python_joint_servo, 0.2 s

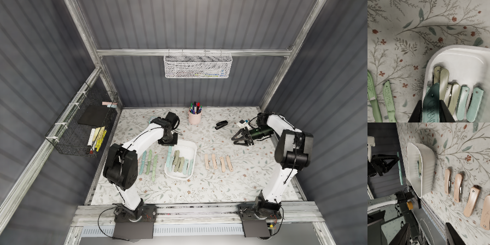R joints -12 113 86 -85 -56 -22, 326 -225 164, -4 86 -51, -4 -51 -86, 39. L joints -27 100 80 -55 -2 -22, 338 141 124, 22 -8 -97, -9 -99 7, 18. Camera -129 68 880, 64 -1 -77, -2 -100 0
right.servo_j([-0.205, 1.968, 1.496, -1.482, -0.980, -0.386])
right.gripper.move(0.039)
left.servo_j([-0.471, 1.747, 1.391, -0.966, -0.030, -0.388])
left.gripper.move(0.018)

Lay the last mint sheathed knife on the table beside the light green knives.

right.gripper.move(0.040)
left.servo_j([-0.382, 1.733, 1.332, -0.933, -0.036, -0.322])
left.gripper.move(0.000)
